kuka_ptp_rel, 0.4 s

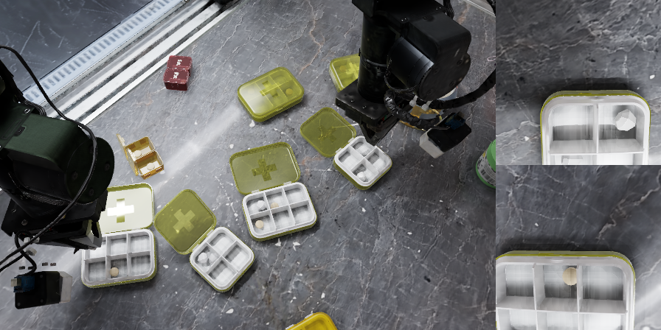R joints 22 75 41 -43 8 63, 234 -237 68, 26 -5 -96, -65 -74 -14, 12. L joints -24 117 87 -46 -3 -18, 408 128 62, 24 -6 -97, -11 -99 3, 7. Camera 484 -221 569, -31 34 -89, 74 67 0

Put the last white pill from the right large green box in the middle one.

R: PTP_REL {A1 3.99, A2 11.25, A3 12.56, A4 -3.31, A5 -1.48, A6 1.86}
R: GRIP(0.0)
L: PTP_REL {A1 0.00, A2 -0.11, A3 0.00, A4 0.00, A5 0.00, A6 0.00}
L: GRIP(8.0)
